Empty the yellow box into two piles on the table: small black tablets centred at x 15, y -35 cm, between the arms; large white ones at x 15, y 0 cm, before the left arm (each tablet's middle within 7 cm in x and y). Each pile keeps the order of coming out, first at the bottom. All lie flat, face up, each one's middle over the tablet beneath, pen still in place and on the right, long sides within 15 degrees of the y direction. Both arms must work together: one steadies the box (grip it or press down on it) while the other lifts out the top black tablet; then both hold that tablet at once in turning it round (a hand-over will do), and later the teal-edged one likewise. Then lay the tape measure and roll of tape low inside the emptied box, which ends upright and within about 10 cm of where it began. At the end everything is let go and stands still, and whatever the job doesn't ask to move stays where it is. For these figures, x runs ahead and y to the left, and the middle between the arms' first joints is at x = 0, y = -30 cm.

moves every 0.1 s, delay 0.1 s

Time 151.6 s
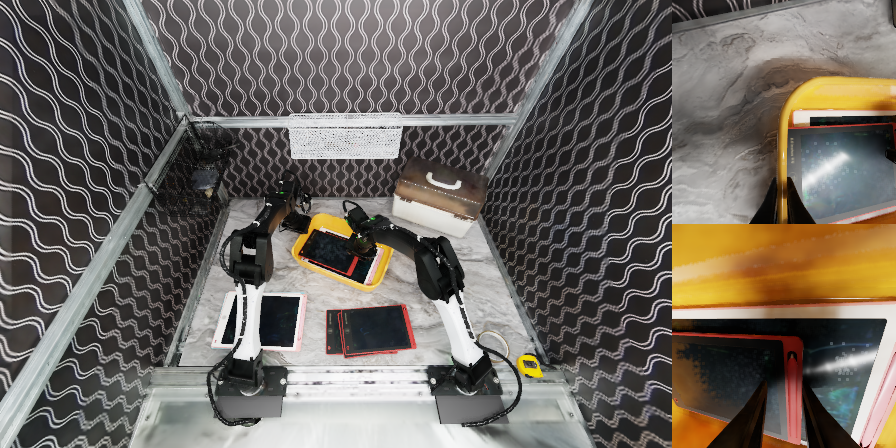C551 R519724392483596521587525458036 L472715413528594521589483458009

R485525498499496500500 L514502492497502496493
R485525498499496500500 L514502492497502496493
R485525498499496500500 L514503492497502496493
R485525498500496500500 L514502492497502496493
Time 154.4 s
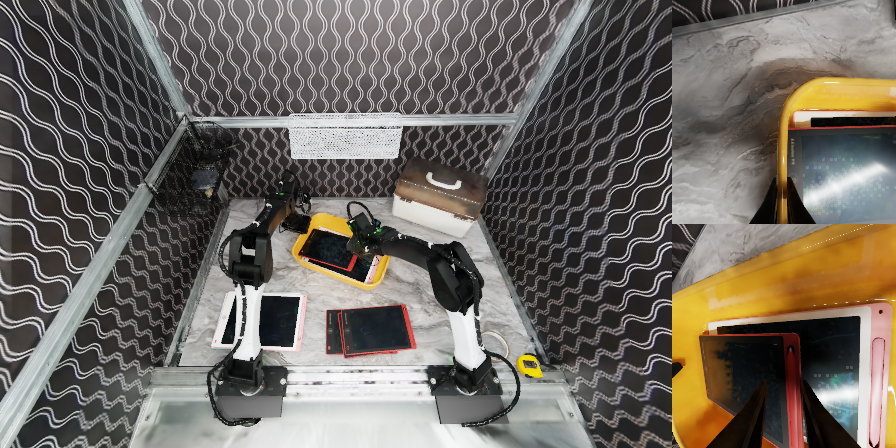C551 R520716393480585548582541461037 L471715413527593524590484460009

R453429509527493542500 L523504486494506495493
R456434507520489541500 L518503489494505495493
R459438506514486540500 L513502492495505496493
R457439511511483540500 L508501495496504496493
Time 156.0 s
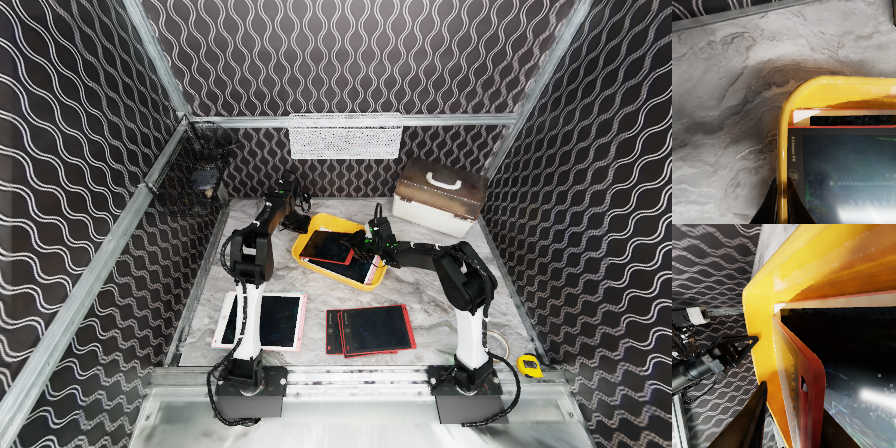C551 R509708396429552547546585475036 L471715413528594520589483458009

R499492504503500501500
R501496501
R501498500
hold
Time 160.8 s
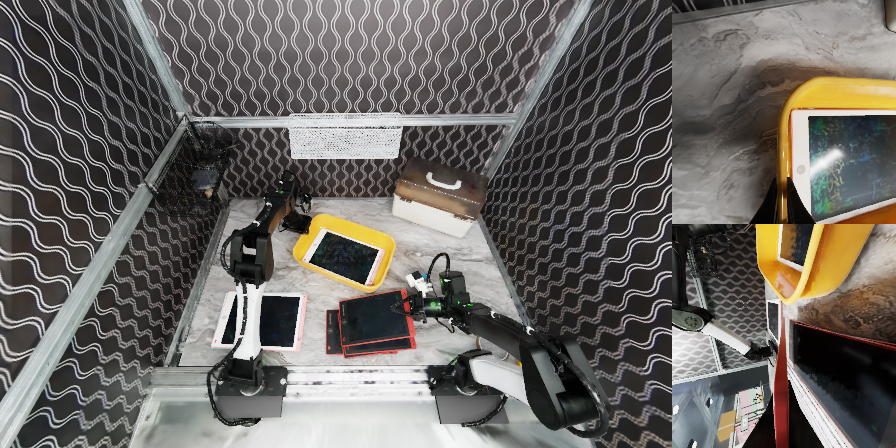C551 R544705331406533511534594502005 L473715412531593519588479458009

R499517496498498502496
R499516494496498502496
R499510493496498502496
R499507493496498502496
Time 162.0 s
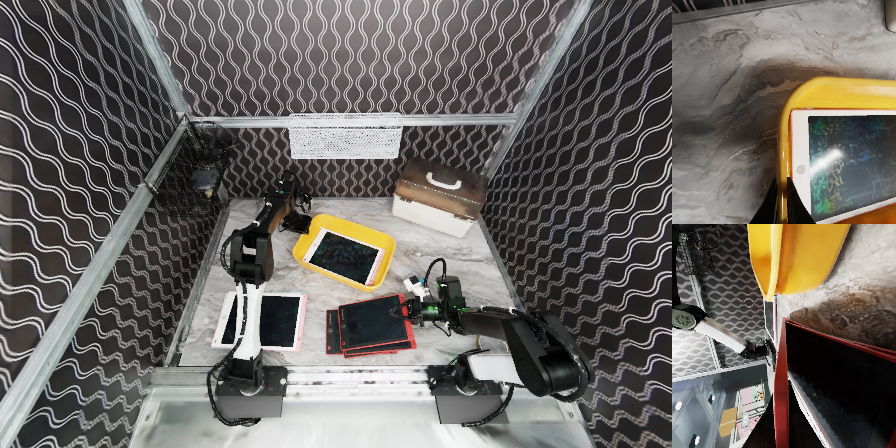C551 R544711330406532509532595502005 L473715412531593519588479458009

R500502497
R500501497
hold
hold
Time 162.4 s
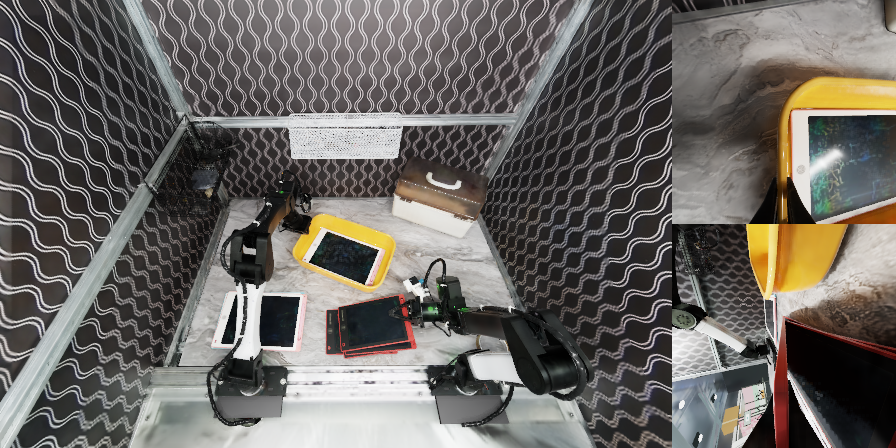C551 R543711329405531508532595501005 L473715412531593519588479458009

hold
hold
hold
hold
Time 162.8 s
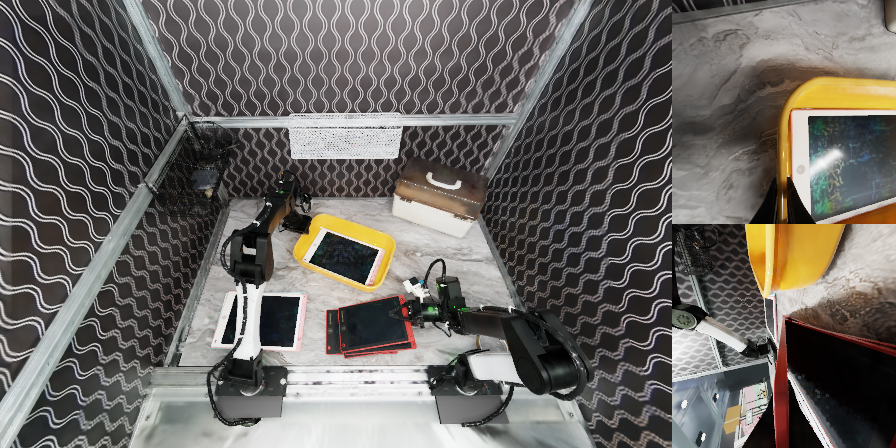C551 R543711329405531508531595500005 L473715412531593519588479458009

hold
R502503499500500498531
R502505497499500497531
R505506499499500494522
R508505503501501491500
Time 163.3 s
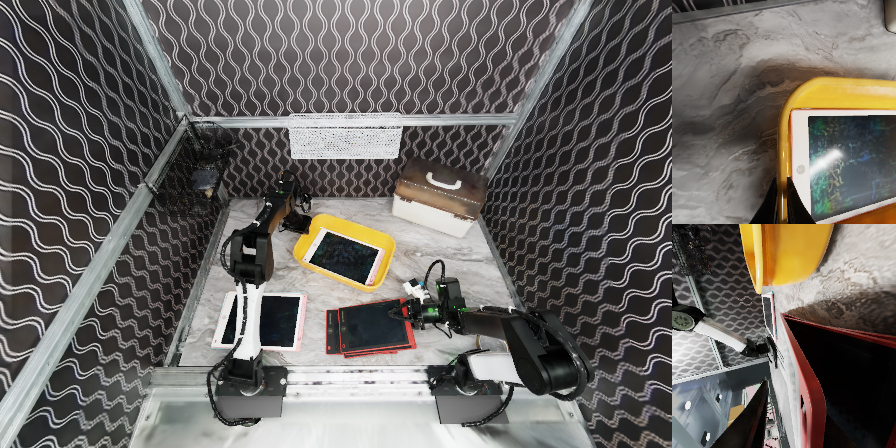C551 R544712327406533506533594496034 L473715412531593519588479458009

R514506507501501485500
R518506511501500479500
R524509510500499474500
R529514505497499469500
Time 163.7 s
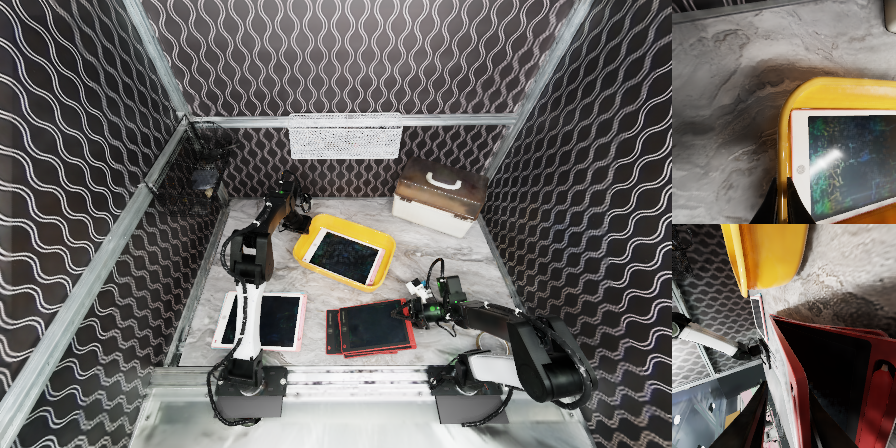C551 R547714329411544507544590493034 L473715412531593519588479458009

R534514498495498468500
R536511494495498468500
R535493493495498470500
R533478493495497472500
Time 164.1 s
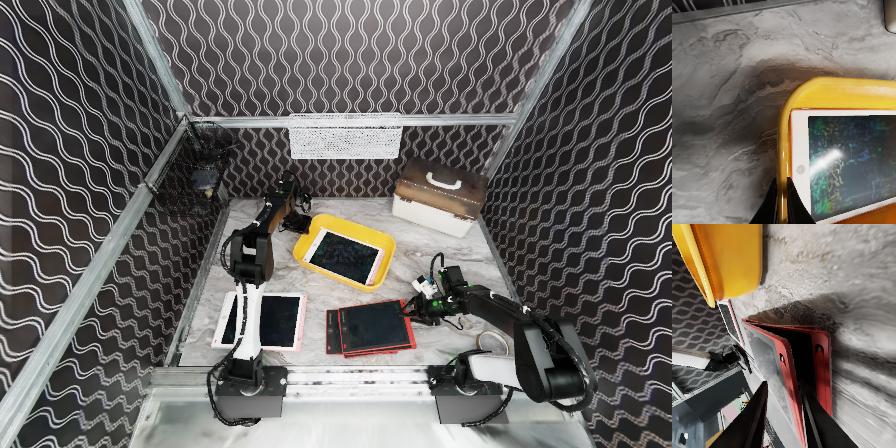C551 R555716329426567503567574488034 L473715412531593519588479458009

R526460508495500475500
R521452519494503477500
R506462537493507473500
R494475548492511468500
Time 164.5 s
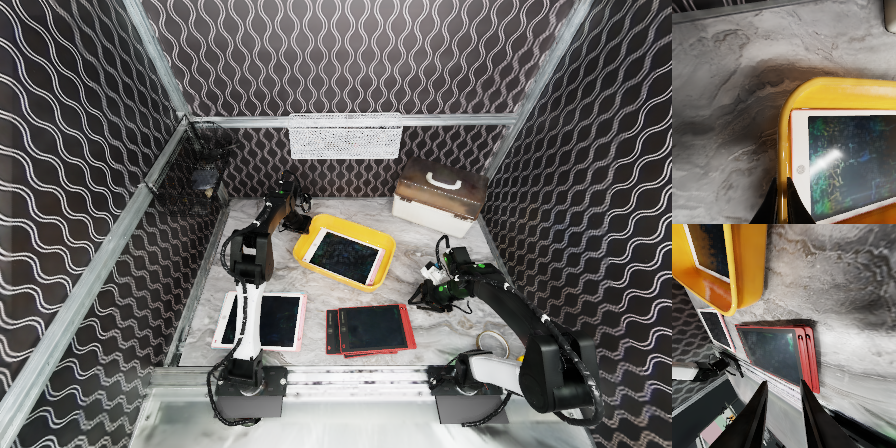C551 R561703336442582504580558486034 L473715412531593519588479458009

R479492555493513461500
R474499561497517456500
R470500564505518456500
R469499564511518458500
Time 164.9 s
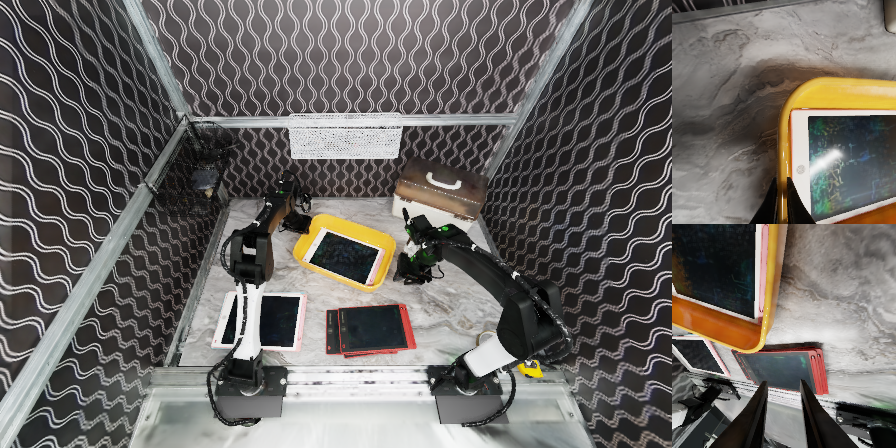C551 R549698353472596500594528479034 L473715412531593519588479458009

R472500559514516463500
R472502555515514468500
R483515543508512475500
R492526533501511480500
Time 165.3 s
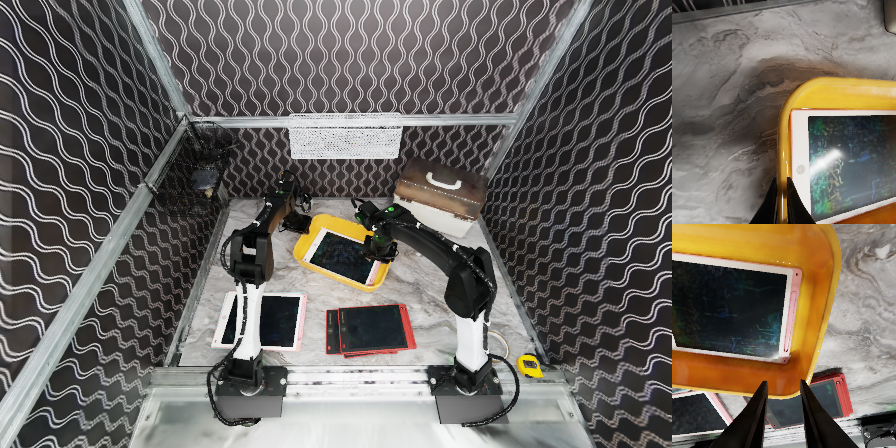C551 R533699372501599512596503471034 L473715412531593519588479458009

R507537523494510485500
R513543519491509489500
R521541513493507491500
R523536511496505494500
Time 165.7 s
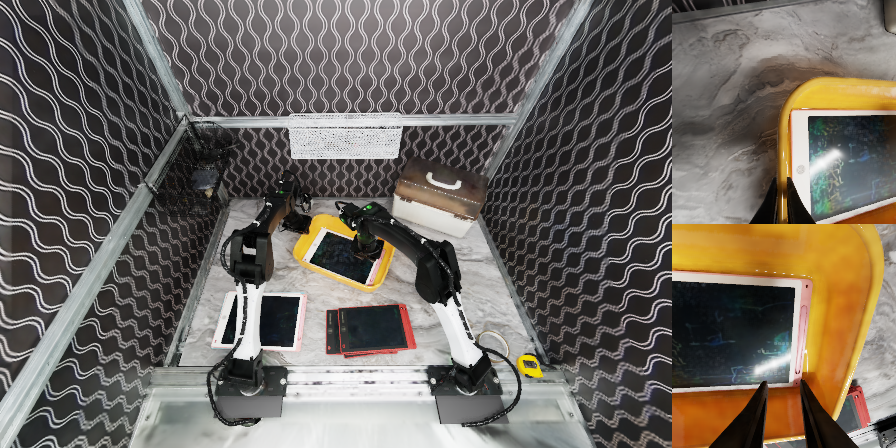C551 R531711379513599506592490463034 L473715412531593519588479458009

R520524503498503495500
R516519498499501495500
R509509500501499497500
R504502503502499498500
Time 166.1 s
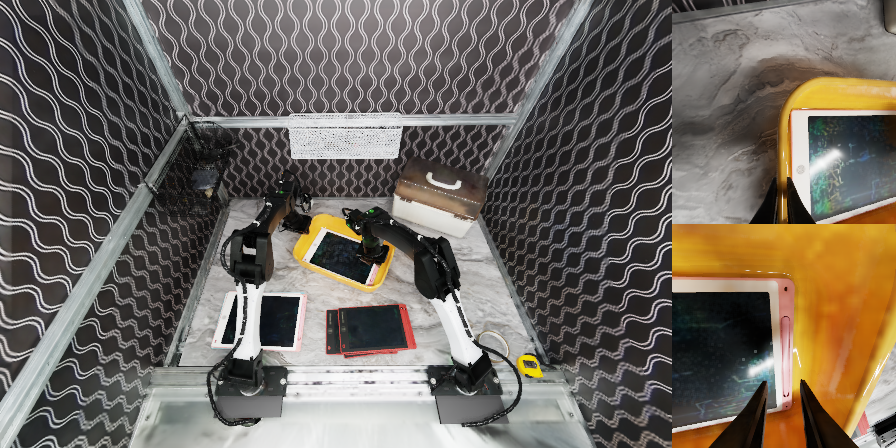C551 R537720378518598498590483460034 L473715412531593519588479458009

R502495507504499499500
R501493508504499499500
R502493507504499499500
R502493507504499499500
R502493507504499499500
R502493506503499499500
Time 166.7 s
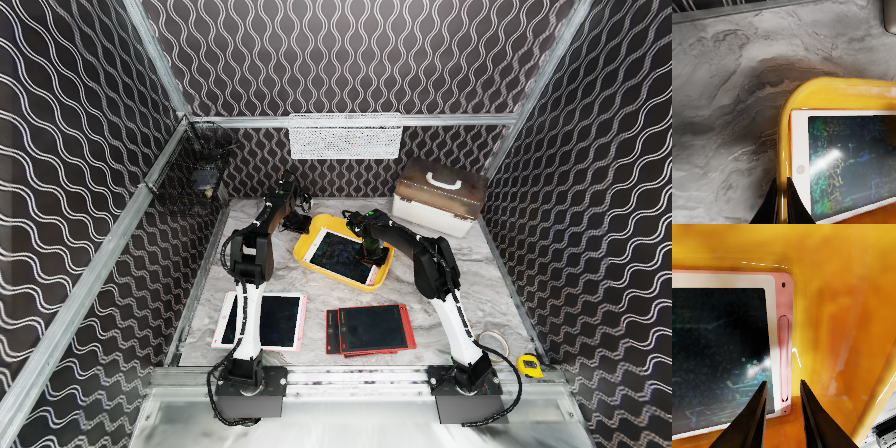C551 R537721377519598498590482460034 L473715412531593519588479458009

R502493506503499499500
R501494505
R501495503
R500497501
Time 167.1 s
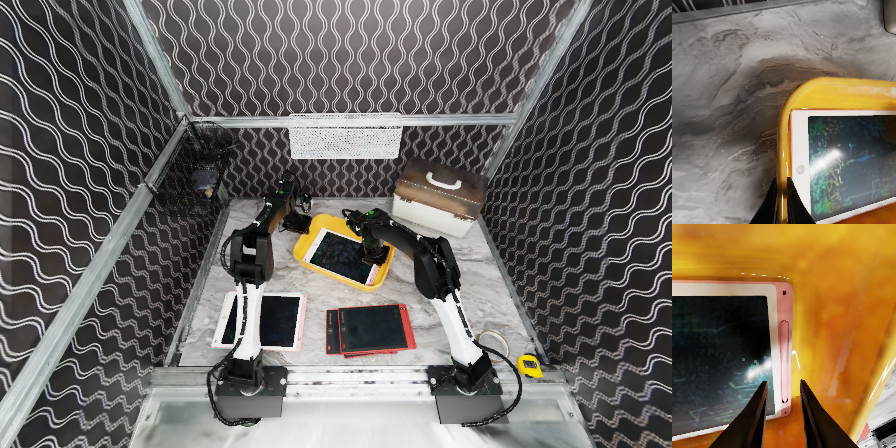C551 R538720379519598500590482460034 L473715412531593519588478458009

hold
hold
hold
hold
R506503497500500500466
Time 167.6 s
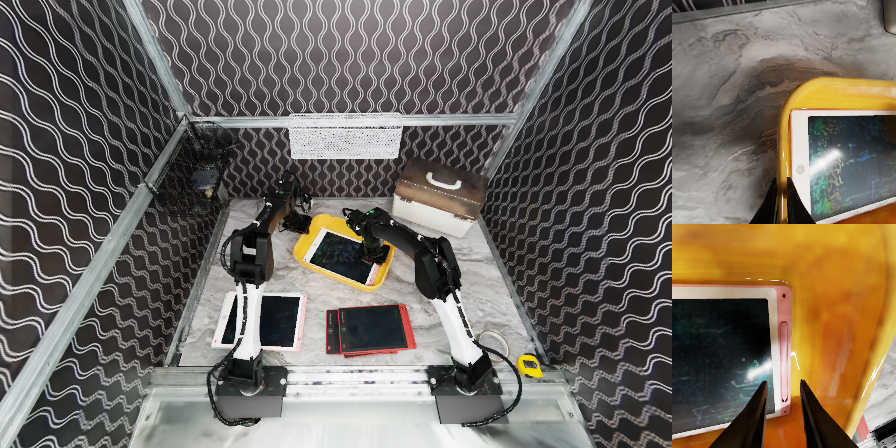C551 R538720379519598501590483460034 L473715412532593519588478458009

R512505494500500500466
R519510490499500500485
R523514489
R515523493
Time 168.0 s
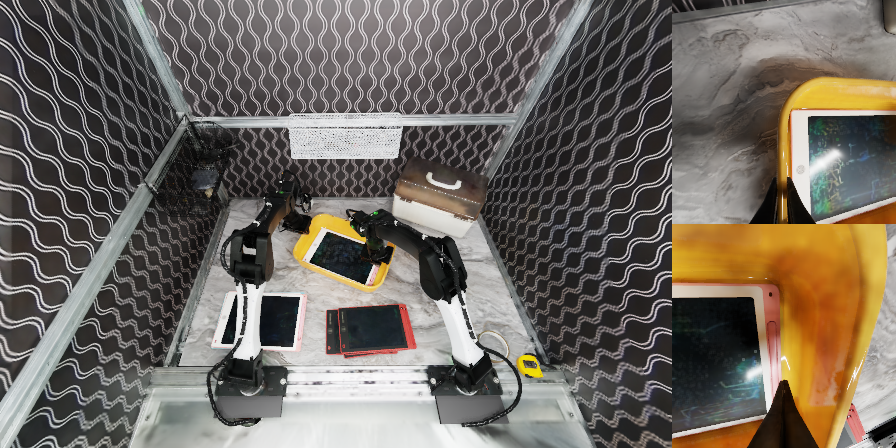C551 R542720377519598501590483460000 L473715412532593519588478458009

R507530497
R499532500
R498531500
R499526498
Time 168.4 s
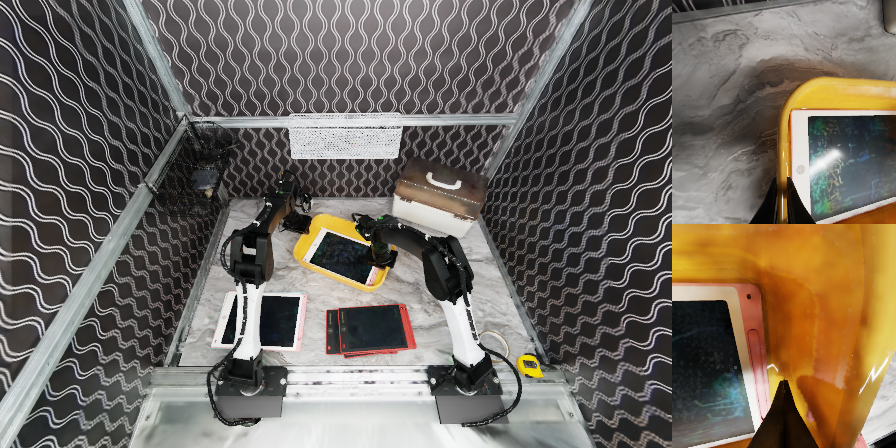C551 R544724377518598502590484459000 L473715412532593519588478458009

R500523496
R502521494497500498500
R502520493496500498500 L498500500501501503493
R503520491496500497500
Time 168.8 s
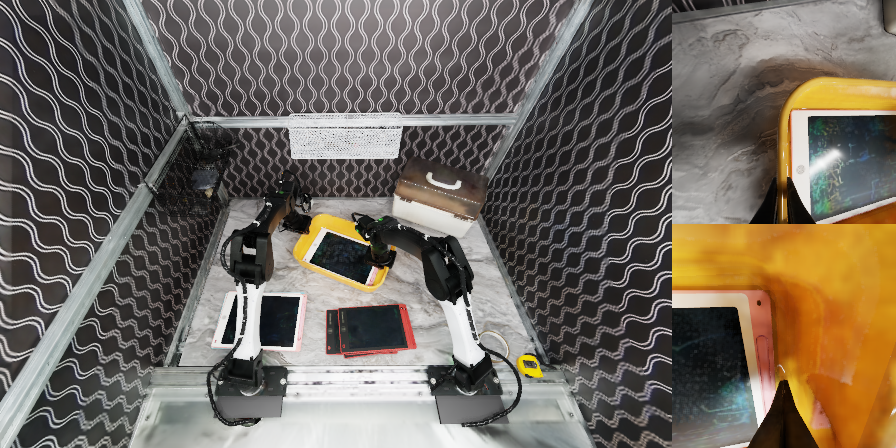C551 R544726378517598505590487459000 L473715412532593519588478458009

R503520491495500497500
R503518492496500497500
R502515494496500498500
R497514497496500498500 L498500500501501503493
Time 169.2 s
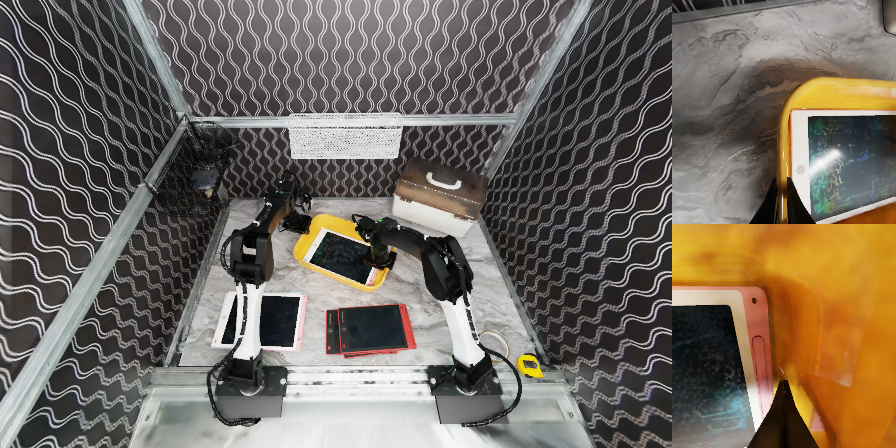C551 R544727378517598504590486459000 L473715412532593519588478458009

R491513499496500498500 L498501500501501503493
R483513503497500498500 L501501498501501503493
R477512506497501498500 L504501497501501503493
R472511507 L509502495
R466510509 L514503492
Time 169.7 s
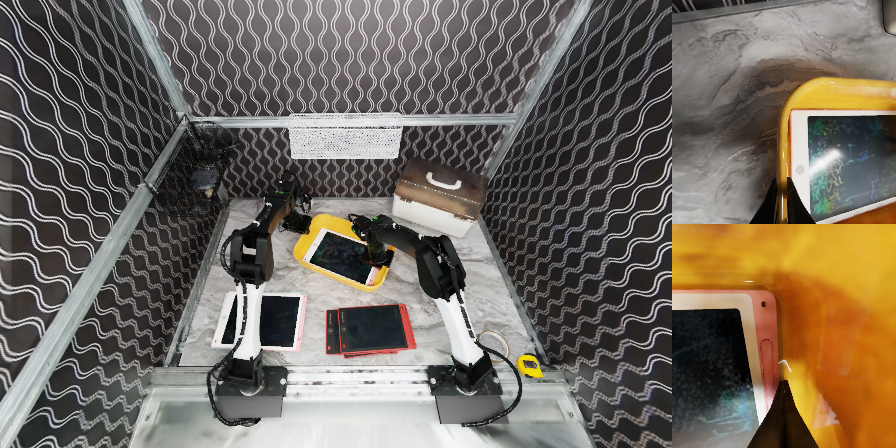C551 R542727379522598501589481460000 L473715412532593519588478458009

R474506505500501503500 L512502493501501503493
R480501502501501505500 L509502494500502503493
R484492501504501511500 L503501497499502503493
R486484500505501515500 L496500500499502503493
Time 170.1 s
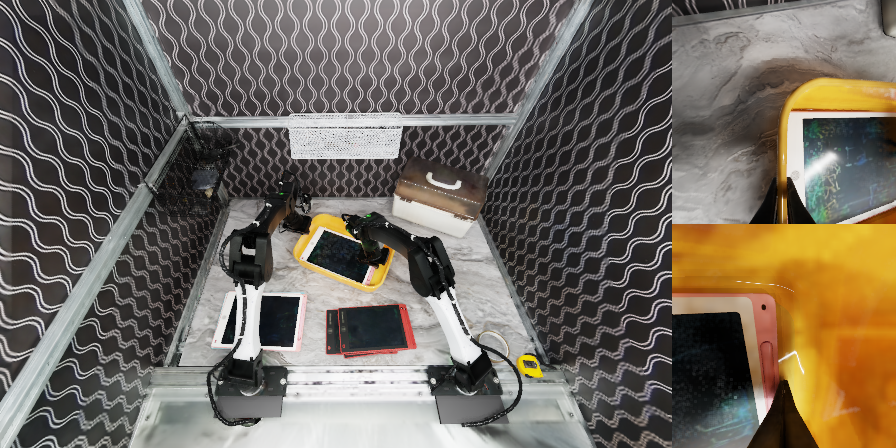C551 R540727380526596499588476460000 L473715412532593520589479459009

R479483504508501522500 L497500500499502503493
R471481509511500528500 L498500500500502503493
R471481513510500524500 L498500499500502503493
R474482514509500519500 L498500499500502503493
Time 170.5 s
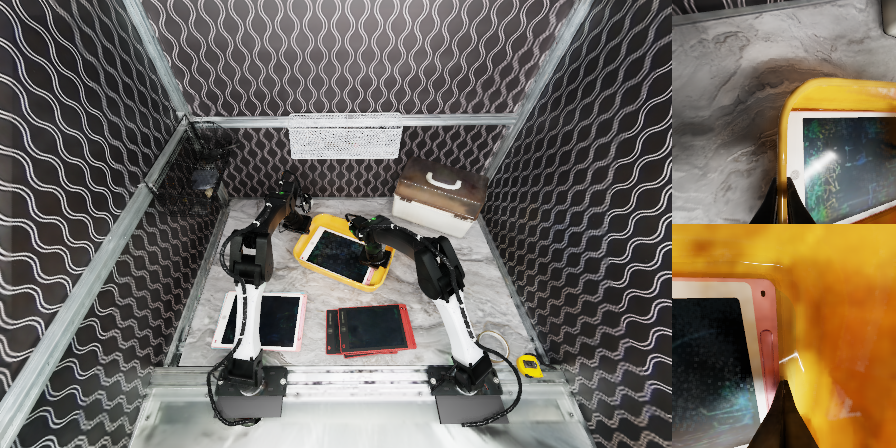C551 R539726378516599502590487459000 L473715412532593520588479459009

R476484514507499514500 L498500499500502503493
R481486510506499511500 L497500499500502503493
R485486506504499509500 L498500500500502503493
R488486504503499507500 L498500500500502503493
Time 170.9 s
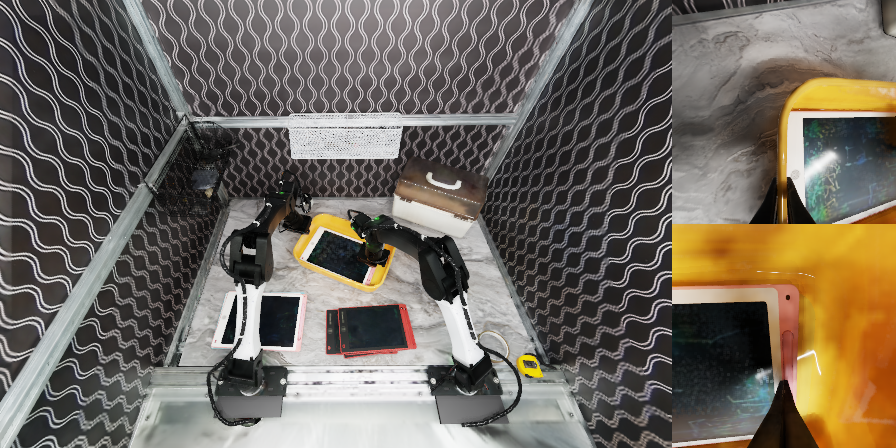C551 R535725381506600507591498458000 L473715412532593520588479458009

R492487501502499505500 L498500500
R496489500502499503500 L497500500
R499494500 L497500501
L496500501
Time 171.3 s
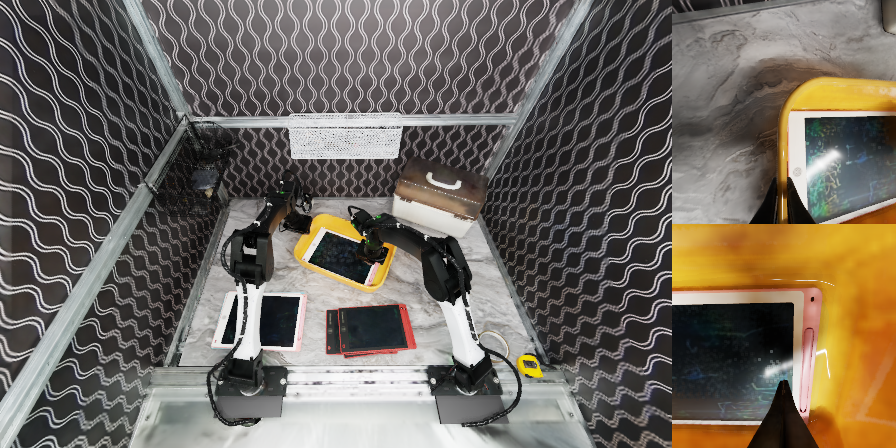C551 R533722382500600510591504459000 L474715412532593519588479458009

R502503499 L496500501
R502504498 L496500501
R501503499 L497500501
R501503499 L497500501
R501503499 L497500501
R501503500 L497500501
R501503500 L498500501
R501503500 L498500501
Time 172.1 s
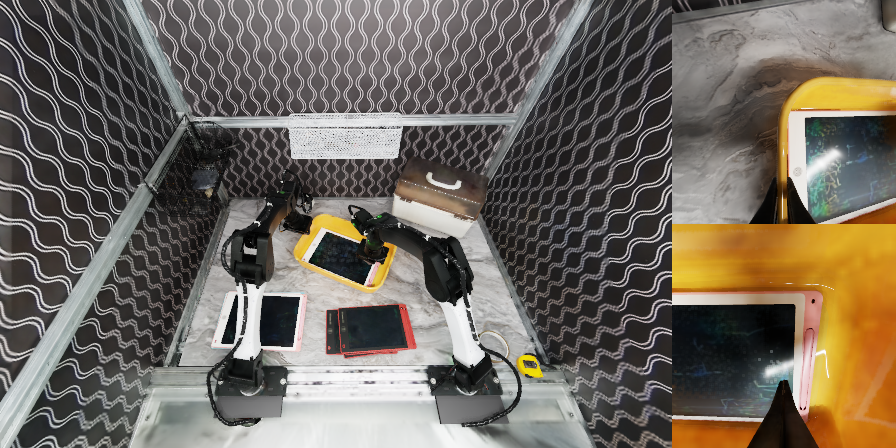C551 R533721382500600510591504459000 L474715412531593518588479457009

R501502500 L498500501
R501502500 L498500501
R501502500 L498500501
R501502500 L498500501
R500502500 L498500501
R500502500 L498500501
R501502500 L498500500
R501502500
R502503496500501500540
R504504492500500500540
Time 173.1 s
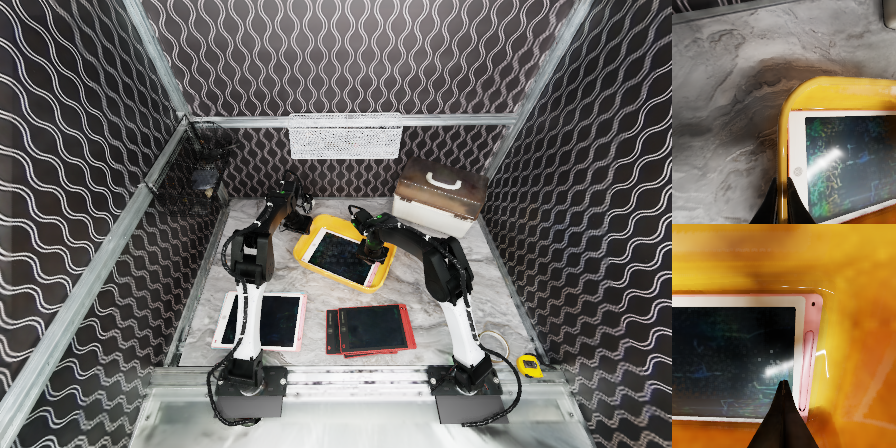C551 R533722382500600510591504459007 L474715412531593518588480456009

R504502492500501500540
R502495497501501501532
R498488504503501502524
R498488504503500502509
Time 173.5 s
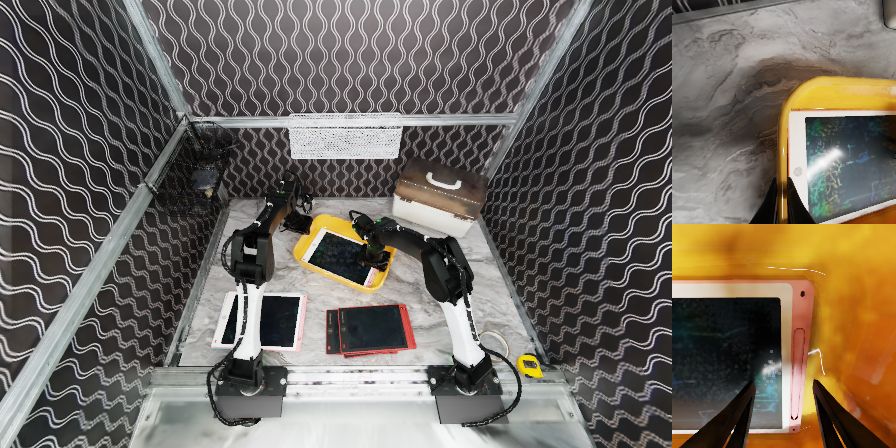C551 R534725379502600507591502459065 L474715412531593518588480456009

R498494502
R498499502
R498506500
R499512497500500501500
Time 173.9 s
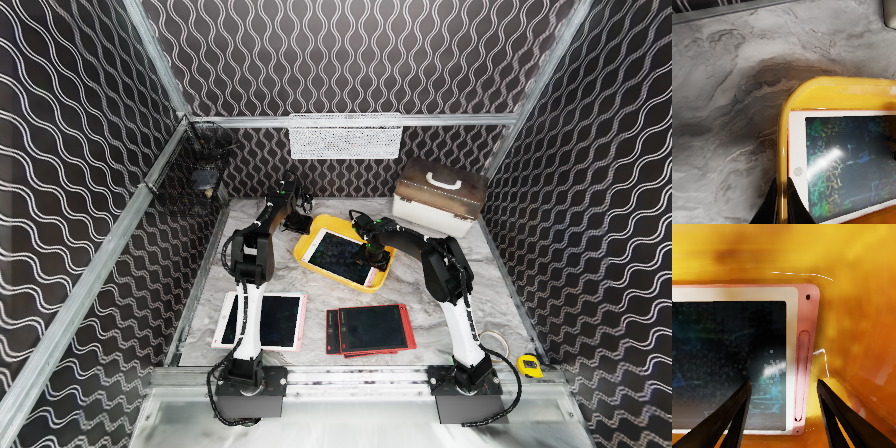C551 R534726380501600509591503458069 L474715412531593518588480456009

R501514494498500500500
R502518491495500499500
R502517490495500499500
R503517490495500498500
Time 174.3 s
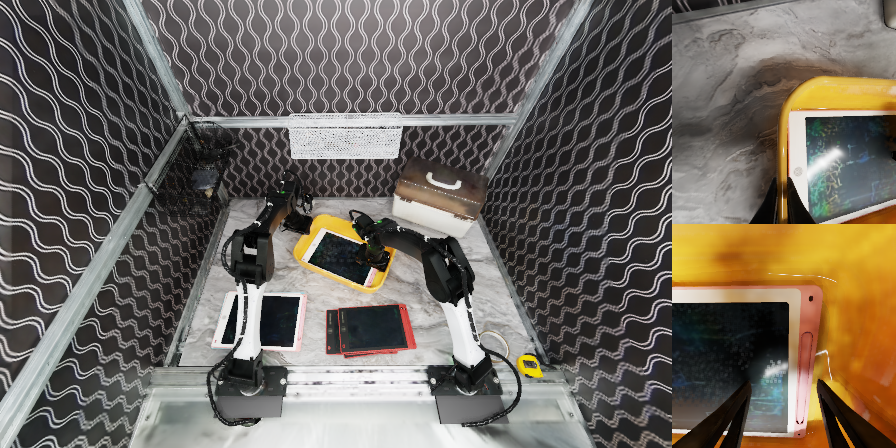C551 R534726380500600510591504458069 L474715412530594518588480456009

R503517490495500498500
R503517490495500498500
R503517490495500498500
R503517490495500498500
R503517491495500499500
R502517491495500499500
R490516483493500502500
R478515476491500505500
R470514474490499507500 L503501498500500499493
R462513473490498508500 L506502496499500498493
R457511478491497510500 L509502494498501497493
R453509484492497513500 L512503492497501496493
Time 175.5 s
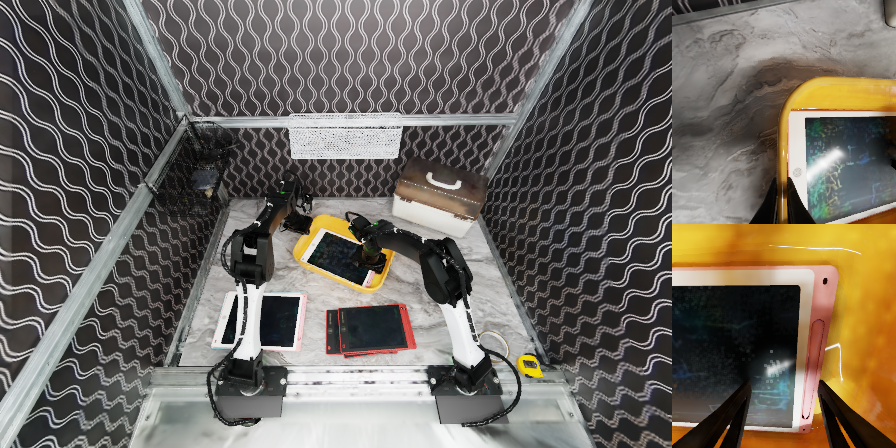C551 R530726378498600508590506458070 L473715412530594519588481456009

R455511483493495517500 L513503492496500496493
R456512483495494522500 L514503491496500495493
R465516475494495523500 L514503491495500495493
R473519467492495522500 L515503490495500495493
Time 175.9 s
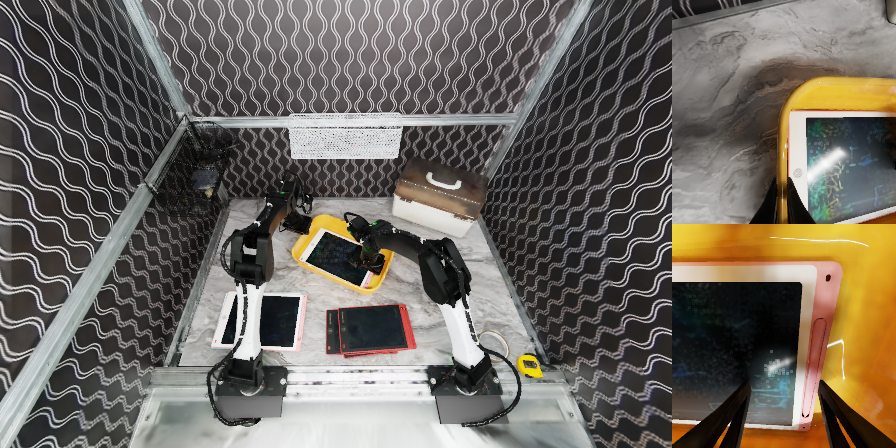C551 R528726376494600507590508457070 L473715412529594519587482455009

R475518471491495518500 L515503490495499495493
R476519473489496515500 L515503490495499495493
R476520474487496512500 L515503490495499494493
R476520474487496511500 L515503490495499494493
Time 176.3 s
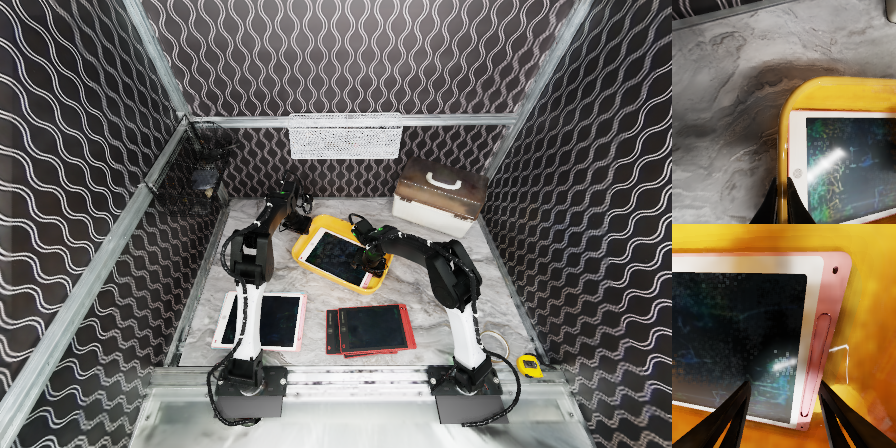C551 R527726375487598511590517459070 L473715412529594519587483454009

R476520474487496511500 L515503490495499494493
R476520474487496511500 L515503490495499494493
R476520474487496511500 L515503490495499495493
R476520474487496511500 L515503490495499495493
R462511489494495517500 L524505484492500493493
R447502503501493524500 L533506477490502491493
R443495509505492526500 L539507473488503489493
R438489516508492527500 L545508469487503488493
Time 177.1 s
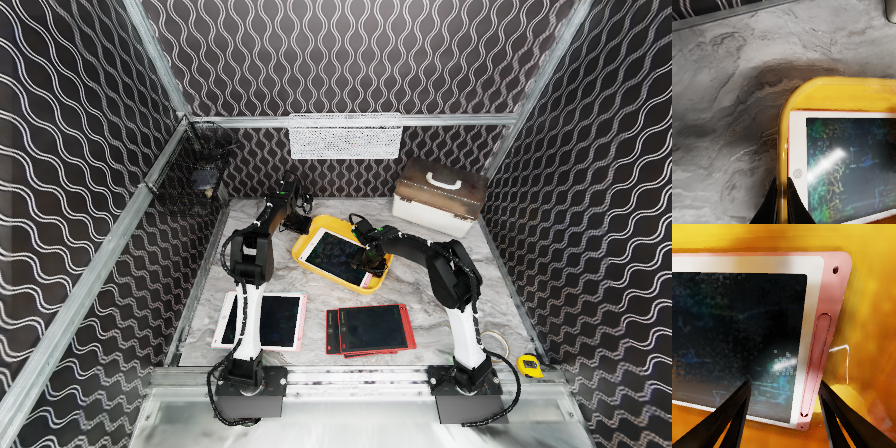C551 R527725375486598511590517459070 L473715412529594520587483454009

R443478522510493524500 L544508469487503488493
R447466528513494520500 L544508469487503488493
R445447541517494519500 L544507469487503488493
R444429554522495519500 L543508469486504488493
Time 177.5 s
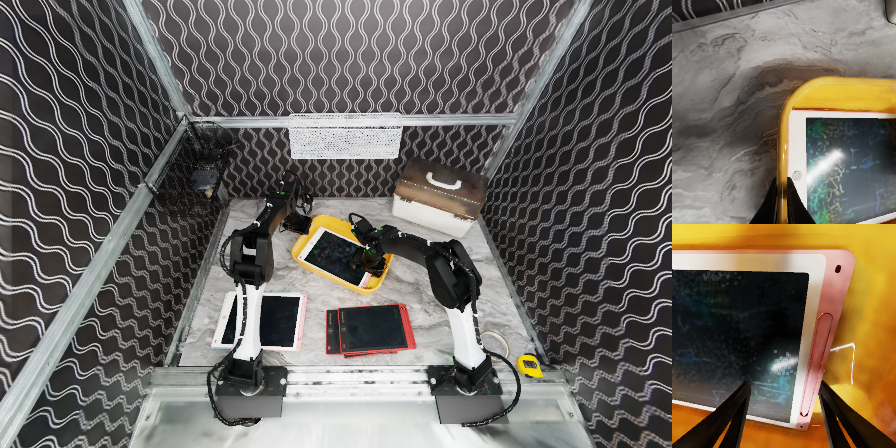C551 R526725376487599510590517459071 L473715412529594521587483454009

R439417558526494527500 L544507469486504488493
R435412560531493536500 L544507469486504487493
R435415556534491542500 L545507468486504487493
R435410553536490548500 L546507467485505487493
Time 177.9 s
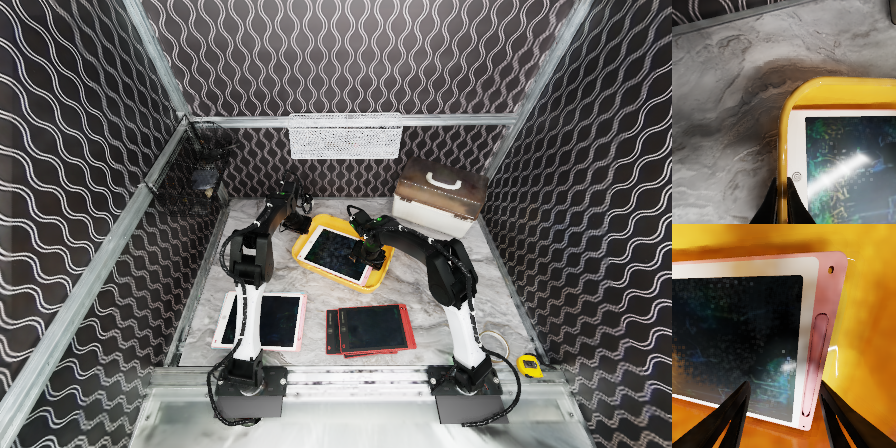C551 R527719379488599510590515459071 L472715413527594522588485456009

R438407547538490550500 L545507467486506486493
R441405543538489550500 L545507467486506486493
R446410539536490548500 L543507468486506487493
R452415536534490546500 L541507470487506487493
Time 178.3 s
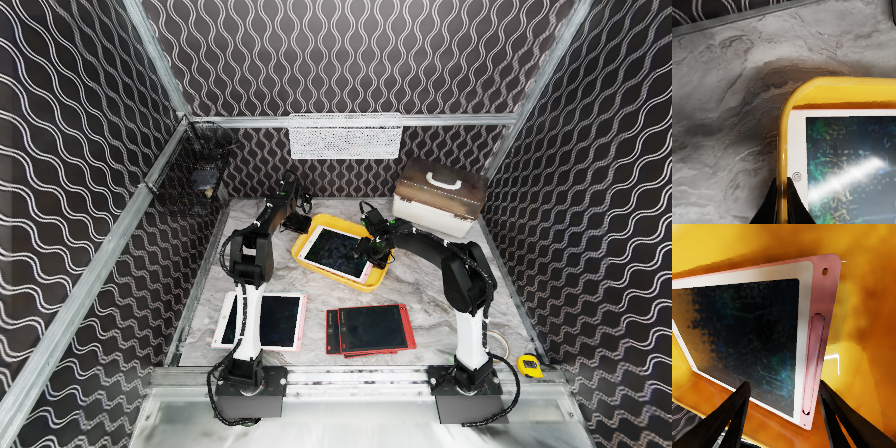C551 R527714380471594519585534460071 L472715413527594522589485456009

R457419532533490545500 L539506472487505488493
R462422529532491543500 L537506473488505488493
R468424527531493541500 L533505477489504489493
R474425525529496538500 L528504480490504490493
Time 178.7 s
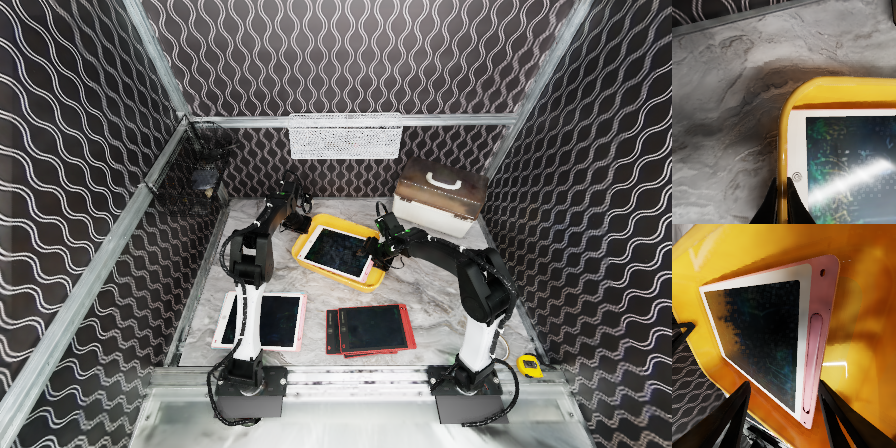C551 R528711379453584527576554463071 L472715413527594522589485456009

R477426526529500536500 L522503484492503492493
R480428527529503534500 L517502488493502493493
R478432529530507532500 L511501492495501494493
R476435531530509530500 L506500496496500495493
